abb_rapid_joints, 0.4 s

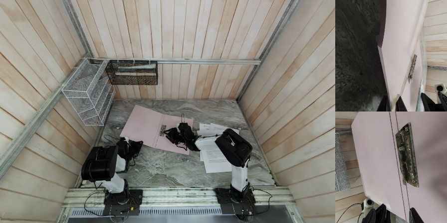R joints 42 114 56 30 -14 83, 357 73 65, 48 75 -46, -26 -38 -89, 39. L joints 4 92 8 54 29 -64, 309 242 27, 79 -43 -44, 30 -37 88, 11. Camera -126 72 876, 65 -1 -76, -1 -100 1
T_ROB_R: MoveAbsJ [42.5,114.1,55.8,30.1,-13.6,83.0], vmax, fine, tool0;
T_ROB_R: g_MoveTo 39.1;
T_ROB_L: MoveAbsJ [3.9,91.7,7.9,53.7,28.7,-64.0], vmax, fine, tool0;
T_ROB_L: g_MoveTo 10.8;

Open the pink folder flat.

T_ROB_R: g_MoveTo 40.0;
T_ROB_L: MoveAbsJ [3.9,91.9,7.8,53.0,28.4,-63.3], vmax, fine, tool0;
T_ROB_L: g_MoveTo 4.8;
